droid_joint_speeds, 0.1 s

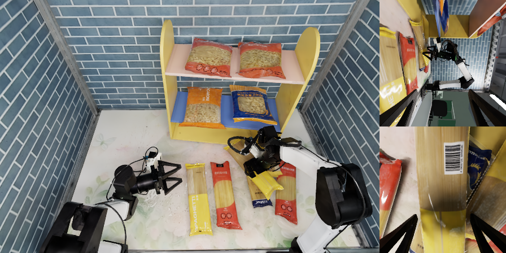R joints 10 99 64 -42 -4 -16, 344 -227 50, 21 12 -97, 45 -89 -1, 91. L joints -11 81 17 64 63 -91, 253 101 180, 27 -96 -1, 3 0 100, 92. Camera -114 59 882, 64 0 -77, -1 -100 -1

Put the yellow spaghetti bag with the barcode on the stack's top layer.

[0.00, 0.00, -0.02, 0.02, 0.01, 0.00, 0.00, 0.00, 0.00, 0.00, 0.00, 0.00, 0.00, 0.00]
